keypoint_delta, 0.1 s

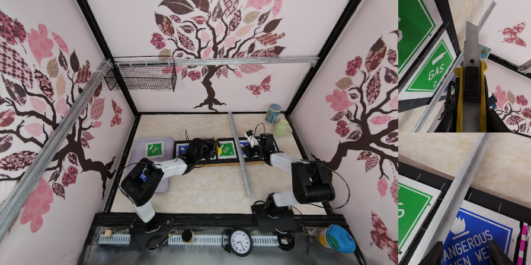R 266 834 529, -33 67 66, 90 1 44, 54. L 75 761 490, 70 36 61, 4 -88 48, 40. Camera 902, -2 79 61, 100 3 0

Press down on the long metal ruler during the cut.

R500481507493486510501482514 L494487505510531470512462509
